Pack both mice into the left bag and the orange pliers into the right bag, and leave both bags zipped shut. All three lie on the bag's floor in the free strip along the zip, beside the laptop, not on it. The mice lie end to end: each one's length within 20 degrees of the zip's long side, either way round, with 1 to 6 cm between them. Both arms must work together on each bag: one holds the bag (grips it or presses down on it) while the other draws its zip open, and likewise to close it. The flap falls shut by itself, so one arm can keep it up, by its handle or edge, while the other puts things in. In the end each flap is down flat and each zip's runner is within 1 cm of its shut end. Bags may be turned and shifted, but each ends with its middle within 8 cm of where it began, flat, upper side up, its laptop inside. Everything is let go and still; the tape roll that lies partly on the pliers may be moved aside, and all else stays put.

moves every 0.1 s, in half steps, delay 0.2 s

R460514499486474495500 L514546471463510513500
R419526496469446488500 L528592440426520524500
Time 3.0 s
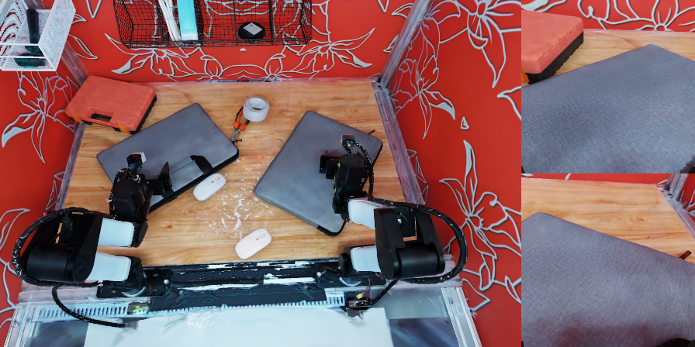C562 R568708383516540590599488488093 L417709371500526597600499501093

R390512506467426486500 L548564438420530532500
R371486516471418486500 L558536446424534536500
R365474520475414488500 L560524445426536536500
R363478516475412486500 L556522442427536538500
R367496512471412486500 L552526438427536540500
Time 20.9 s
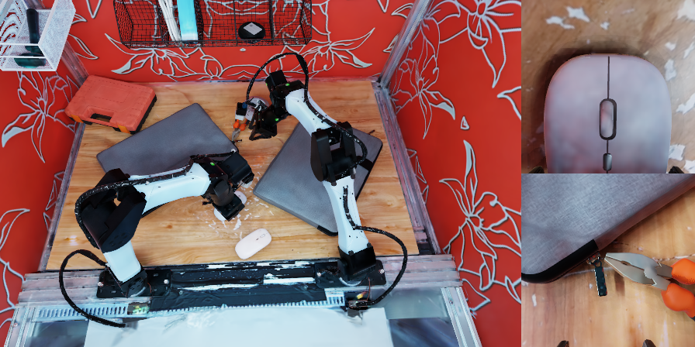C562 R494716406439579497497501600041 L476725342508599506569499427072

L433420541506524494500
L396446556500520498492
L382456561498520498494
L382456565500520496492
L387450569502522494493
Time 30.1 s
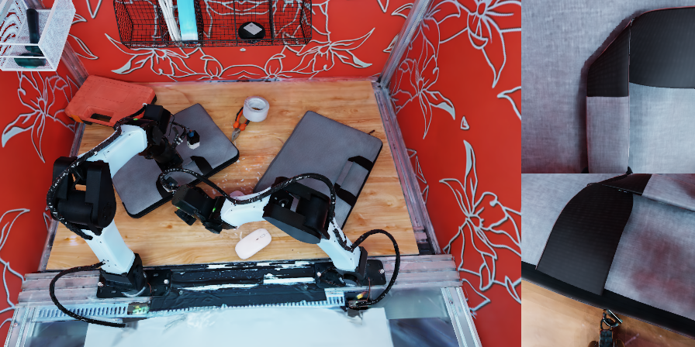C562 R439726348442565550559492580008 L435719374518598513557500418018

R450502446492474495492
R456502449494476494492
R465504456494478494493
R469504460496478494493
R475504466498480494493
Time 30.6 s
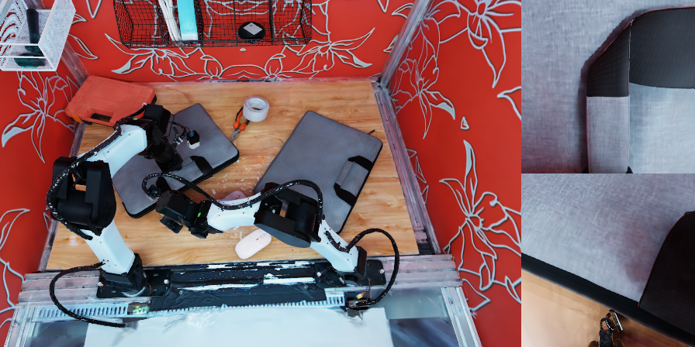C562 R429726341438567541552495585008 L435718374518598513557500418018

R484504471498482494493
R488504475499484492493
R490504477499486492493
R490504479499486492493
R490504479501486492493
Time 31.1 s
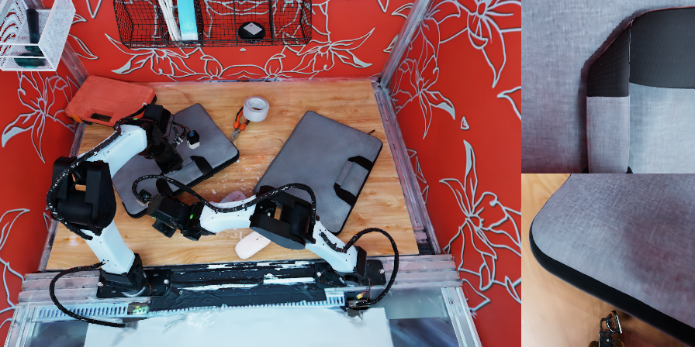C562 R423726336436568536547498588008 L435718374518598513557500418018

R493504480501486492493
R499504486501488492493
R503506490502490494493
R507506491504490494493 L500504502
R508506493504490494493 L500504502
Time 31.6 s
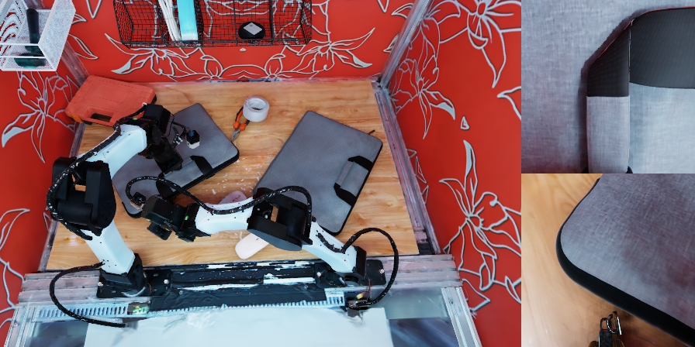C562 R420725334435569533544499590008 L435718374518598513557500418018

R508506493504490494493 L500504502
R507506491504490494493 L502504502
R508506493504492494493 L502504502
R508506493504492494493 L500504502
R510506495504494494493 L500504502
R510506495504496494493 L500504502
R510506497502498494493 L502504502
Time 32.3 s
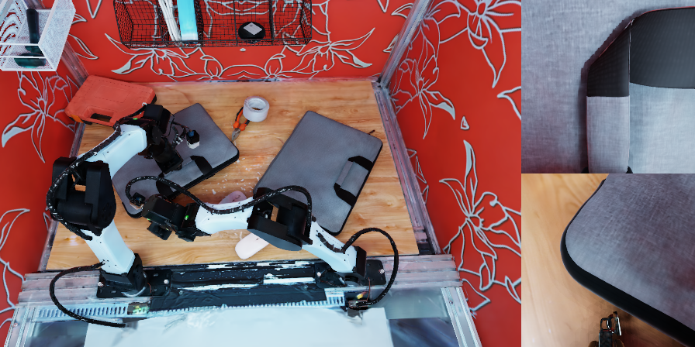C562 R420725334435569531542499591008 L435718374518598513558500418018

R510506497502498494493
R510506497502500494493 L500504502
R510506497
R515500507
R521498514
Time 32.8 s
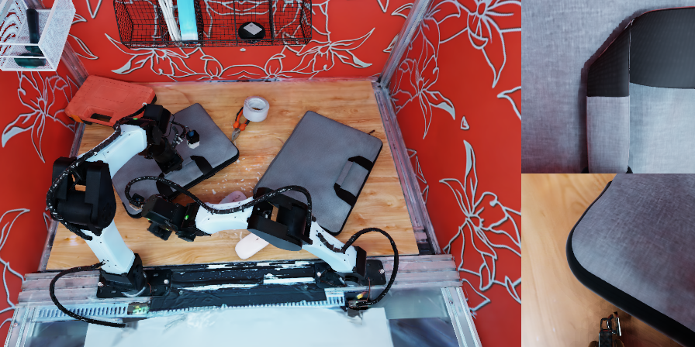C562 R420725333434569530540499591008 L435718374518598513558500419018

R519498515502500496523
R517498515502502496523
R511496513498504498517
R497484514496508506500
R497484514495510508500
R497484514493510509500
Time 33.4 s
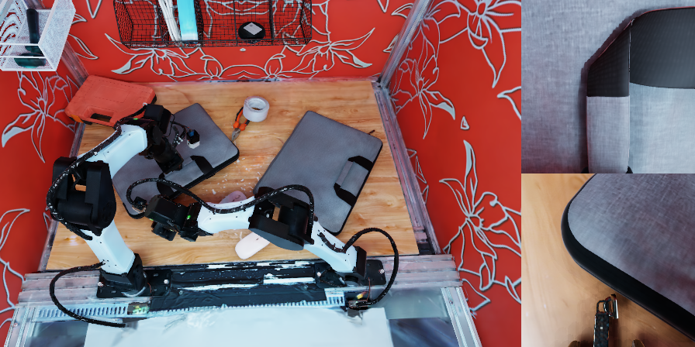C562 R423727333437572530536493593029 L435718374518598513559500419018

R501490512492510507500
R505494508492510503500
R512472497494504500500
R521450490496500500500
R544432477498484494500 L500504494498504502490
